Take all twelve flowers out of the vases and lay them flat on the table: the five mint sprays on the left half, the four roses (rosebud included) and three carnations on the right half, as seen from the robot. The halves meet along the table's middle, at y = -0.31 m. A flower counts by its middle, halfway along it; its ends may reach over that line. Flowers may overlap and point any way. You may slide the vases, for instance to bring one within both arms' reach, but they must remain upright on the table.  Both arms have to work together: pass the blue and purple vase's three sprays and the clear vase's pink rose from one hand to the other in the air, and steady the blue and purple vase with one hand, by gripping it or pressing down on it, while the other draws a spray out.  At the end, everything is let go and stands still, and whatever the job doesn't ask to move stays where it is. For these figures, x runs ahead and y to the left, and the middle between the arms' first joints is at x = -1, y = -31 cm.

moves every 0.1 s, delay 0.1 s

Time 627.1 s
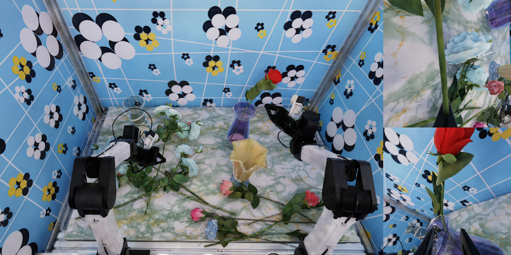C550 R579660414451504587555579528033 L471705376569569524573434481000

R493482509507498501500 L497516495496500501526
R494486502506499501500 L497512493495500500518
R496490501504499500500 L498507493496500500500
R496492501504499500500 L498506494497500500500
R496493501503499500500 L498506494497500500500
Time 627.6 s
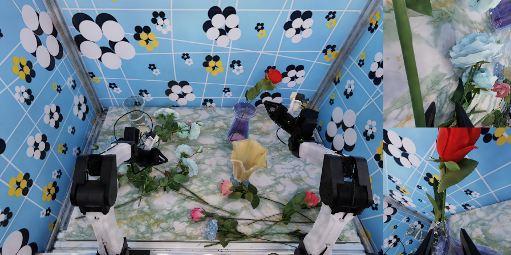C550 R578658417451501587555578531033 L470708377568569524573434481025

R496493501503499500500 L498506494497500500500
R497495501 L499504496
R498498501 L500503497
L500501498
R500502501
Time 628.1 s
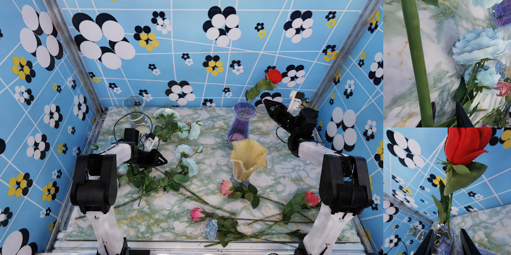C550 R577656417450498586554577534033 L470709376568570522573434483025

hold
hold
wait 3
R495500507500499501500 L489489497
R490500514 L479479493
R485501520500498502500 L466465489
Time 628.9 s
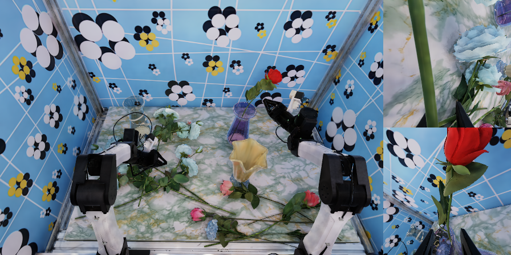C550 R576656419449497586554577534033 L468710375568571521574434484025

R483503522499498503500 L461449488
R484504523498499503500 L471442486505505499500
R487503523498500502500 L483444481506508500500
R491504520497502501500 L506454473505513501500
R494504517497503501500 L521461469505516502500
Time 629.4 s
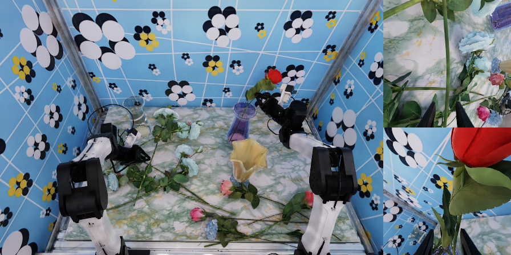C550 R569655427445494583550577539033 L453697372566572524575436483025

R497507513496503501500 L542466467508522504500
R500508510496503501500 L558469466511526506500
R502508507496503500500 L569474464513529508500
R503508505497503500500 L571481462514528509500
R503507503497502500500 L569487461514527509500
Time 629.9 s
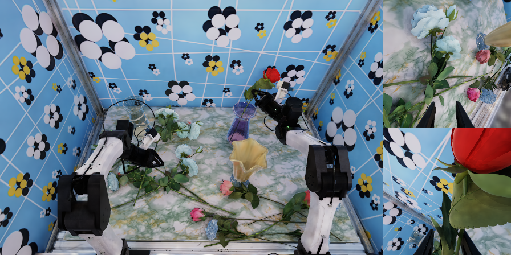C550 R567654431445494584550578538033 L473686360567574510569444454025

R502507503497502500500 L567490462515526509500
R502507503497502500500 L565489464517525508500
R502507503497502500500 L565489466518524508500
R502507502498502500500 L564490465518522507500
R502505502 L564489465519521505500
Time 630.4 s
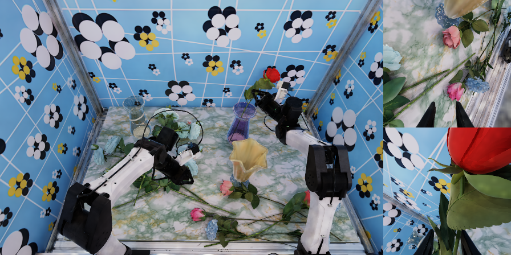C550 R567655431446495584550578537033 L502685340559581494547460422025

R501503501 L564486467520520503500
L566485468521520502500
L566488468521519501500
L565493466520518501500
L556495469518515500500
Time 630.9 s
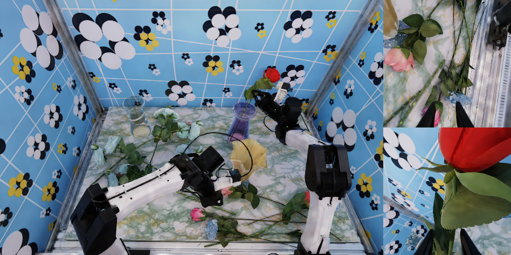C550 R567656432447496585551579535033 L527684320551586491517480404025

L551493473517513499500
L540491482514509498500
L533490488512507497500
L522489496509503496500
L514489501507501496500
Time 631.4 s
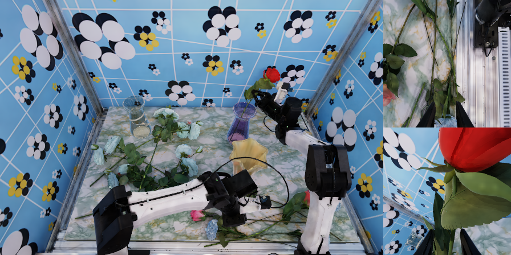C550 R567656432447496585551579535033 L542686308546589494499494400025

L510489503505500496500
L510489503504500495500
L511488502503500495500
L511488502503500495500
L509489501503500496500
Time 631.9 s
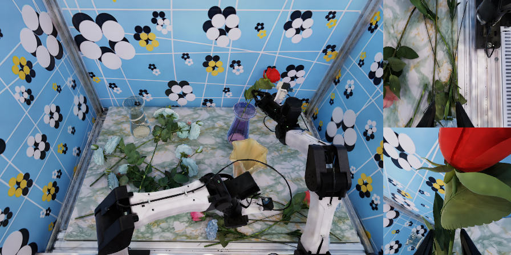C550 R567656432447496585551579535033 L543685308547588497499497400025

L506493500502500497500
L503497500
hold
hold
hold
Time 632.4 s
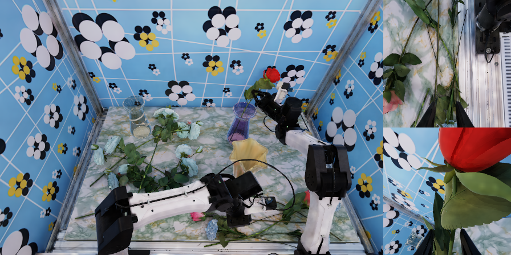C550 R567656432447496585551579535033 L545683308549587499498500400025

R500501499500500500466
R500500499500500500467
R500500499500500500486
hold
hold
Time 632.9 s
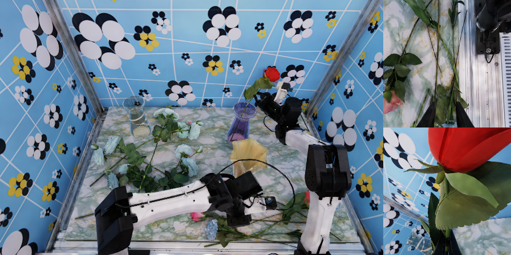C550 R567656432447496585551579535003 L545683309549587499498500400025

hold
R501492500501500499498
R501483501503501498498
R501463500507501496498
R501443499510502494498
R499423495514502493498
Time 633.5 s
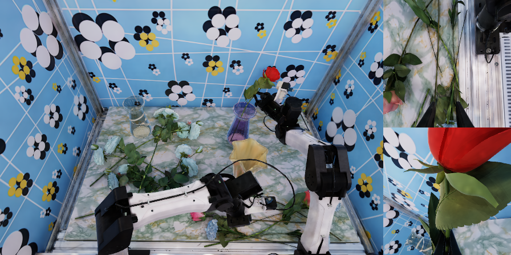C550 R567655432447496585552578536003 L545683309549587499498500400025

R498408488517502493498
R496400481518503493498
R495398476518503493498
R496401477515503494498
R497406479511504496498
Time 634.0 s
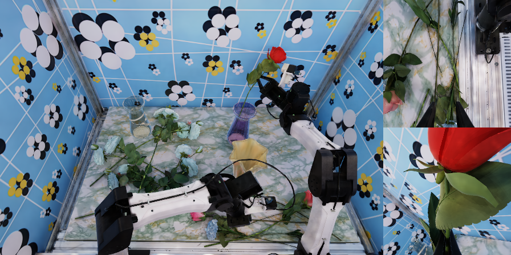C550 R565630430447487584558566547003 L545683309549587499499500400025

R501411483507505497498
R503414485505506498498
R506419485504507499498
R508427485504507500498
R508452490500506501498
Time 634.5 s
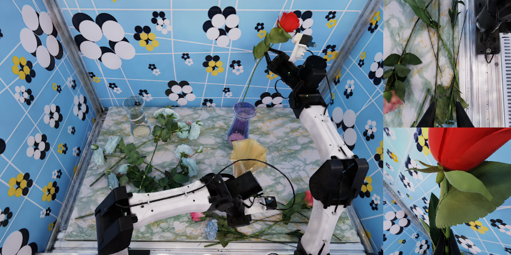C550 R564596425450478584562558553003 L545683309549587499499500400025

R507474497496506501498
R505496505493504501498
R503509509492503501498
R503512508493502500498
R502506504496502500498
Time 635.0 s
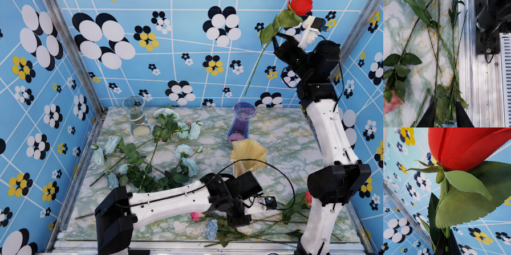C550 R565585423453476585564557551003 L545683309549587499499500400025

R502500501
R502496499
R502495498
R501495498
R501496499
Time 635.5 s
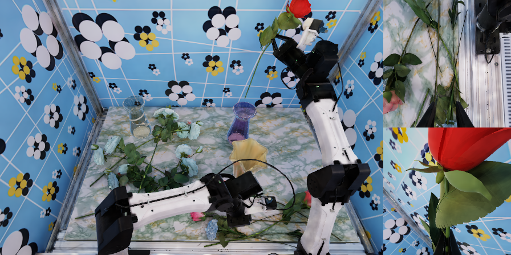C550 R566587424455479587565559548003 L545683309549587499499500400025

R500498499
hold
hold
hold
hold
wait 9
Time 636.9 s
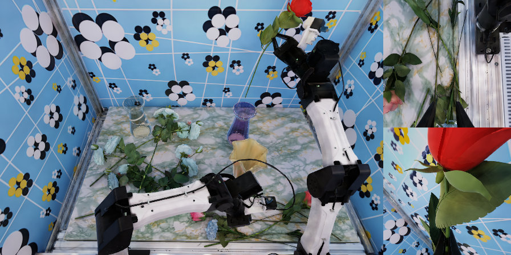C550 R566586423455479587565559548003 L545683309549587499499500400025

hold
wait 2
R508497491497501497498
R516494482495501494498
R523497475491502491498
R527492465491502489498
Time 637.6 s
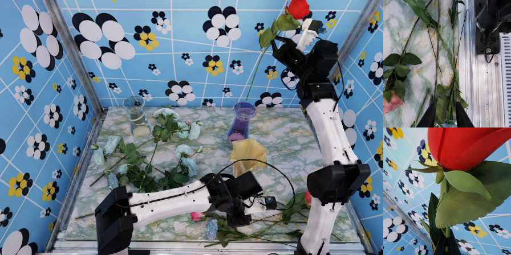C550 R567590424455485588567559545003 L545683309549587499499500400025

R527494462491502487498
R522499463491501487498
R516521471487500485498
R513542480483500483498
R513563487479501482498
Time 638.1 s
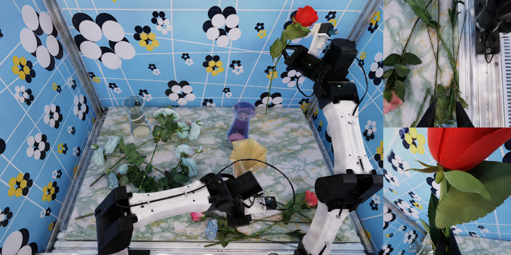C550 R575595417457505590577554534003 L545683308549587499499499400025

R514575491476501481498
R515578491476501481498
R517574491478501481498
R519578493478501481498
R520583494477502481498
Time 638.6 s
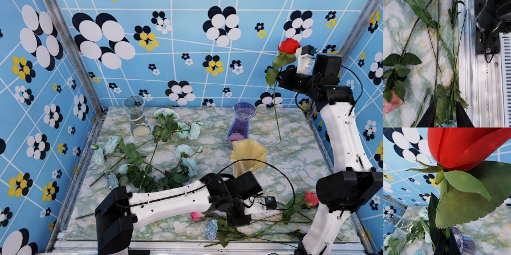C550 R577624415461539583588544520003 L545683308549587499499499400025

R520586495476501481498
R520590495475501481498
R520592494475501481498
R520591491475500481498
R520588489475500481498
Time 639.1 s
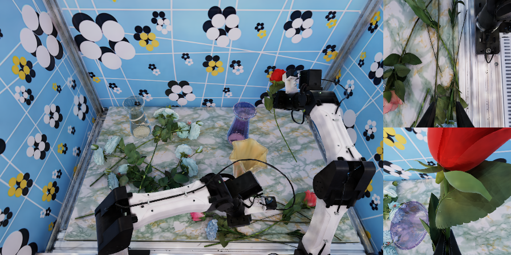C550 R584656414475569568596527508003 L545683308549587499499499400025

R518586489476500481498
R515586486476499482498
R514586484476499483498
R511582482479500485498
R510577482482501487498
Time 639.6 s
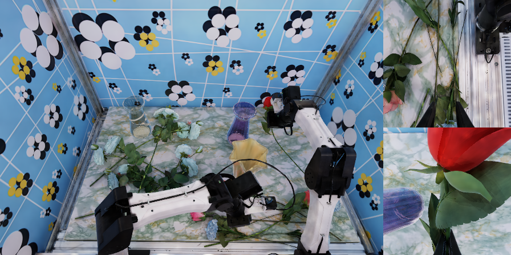C550 R589689411491589544600508505003 L545683308549587499499499400025

R507565486488501491498
R505553495494501495498
R504537501499501497498
R503526504
R502514504501501499524
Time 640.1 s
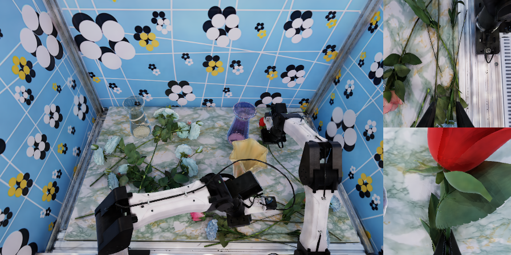C550 R590713405500595530600499504003 L545683308549587499499499400025

R501507503501501500524
R500506501500501501518
R499507498
R499507496497501501500
R499506496497501501500
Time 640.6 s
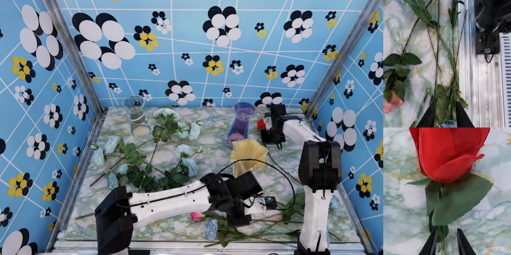C550 R591714407501594534600498504026 L545683308549587499499499400025

R499506496497500501500
R500504496
R500502497
R500500497
R500500498
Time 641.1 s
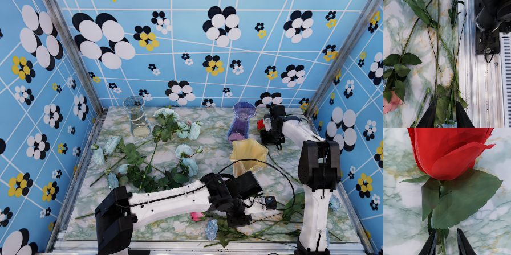C550 R591716407501595532600498504026 L545683308549587499499499400025

hold
hold
hold
hold
hold
R500486497 L506508494500500502474
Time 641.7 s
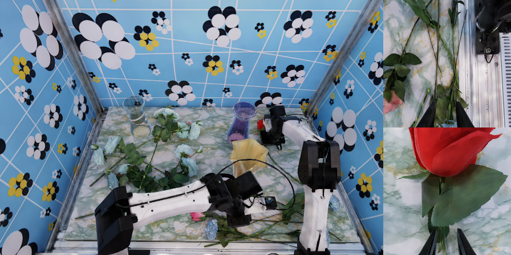C550 R591716406501595531600498504026 L545683308549587499499499400025

R501473493 L512517488500500505474
R503456488501501500500 L521531479500500509491
R505438485503502500500 L527547475500499514500
R514423479508505500500 L523557477500497516500
R522417473511507500500 L518558481501496516500
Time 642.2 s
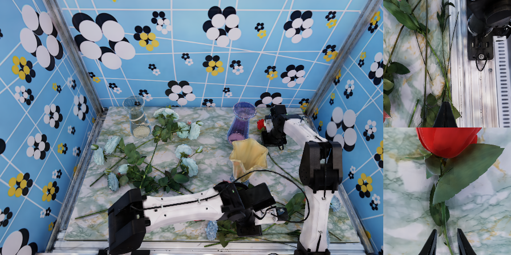C550 R591711401501596527600498504026 L553688301545589497495499400000

R531422463512510500500 L511556491501496511500
R539434455510512500500 L510555498502496507500
R540445452509513500500 L507553503502497505500
R538450453510513500500 L506554504502497504500
R531455458510511500500 L504549502502498503500
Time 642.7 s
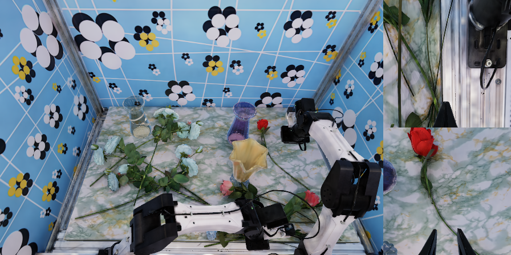C550 R602685387504592539600499491026 L558705296536593497497498400000

R527459462510510500500 L503542501502499503500
R519467471509508500500 L501531501502499502500
R514475475507506500500 L500523501
R508484484505504500500 L497521501501499503500
R505490490503502500500 L495520500501499504500
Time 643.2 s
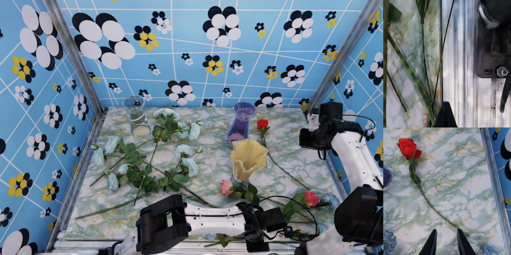C550 R611673375509588546598500481026 L560712297538593498498498400000

R503493494503502500500 L494521500501499505500
R502493495503501500500 L494519500501499505500
R502493496503501500500 L495514500500499504500
R503492496503501499500 L498506500
R503491497503501499500
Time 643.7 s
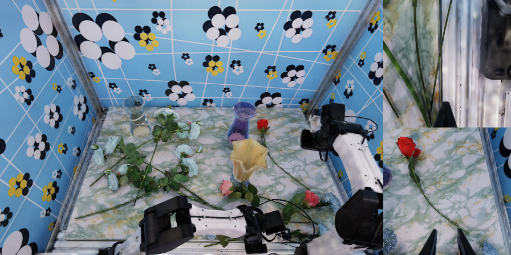C550 R611673374509588546598500480026 L559717297534594499499499400000

R502493499503501499500
R501496500
hold
R501501502
R501500503
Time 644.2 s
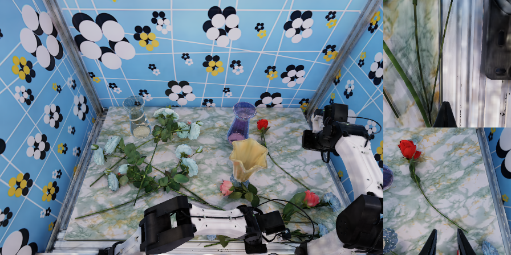C550 R612671373510587548598500479026 L559717297534594499499499400000

R501500502
hold
hold
hold
hold
